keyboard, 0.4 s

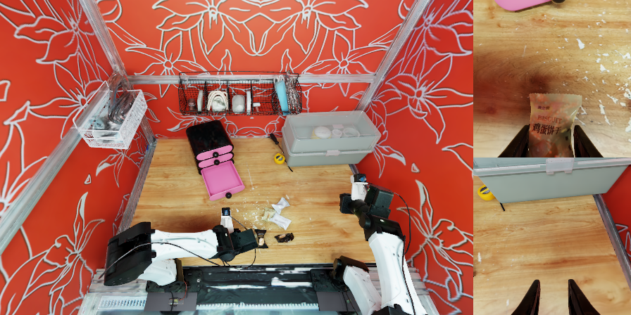R 432 713 387, 8 64 76, 99 -1 -10, 31. L -41 818 279, -4 83 56, 100 1 6, 42. Camera 874, 0 77 64, 100 1 0

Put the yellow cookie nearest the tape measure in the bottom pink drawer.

R> x1 L> x1
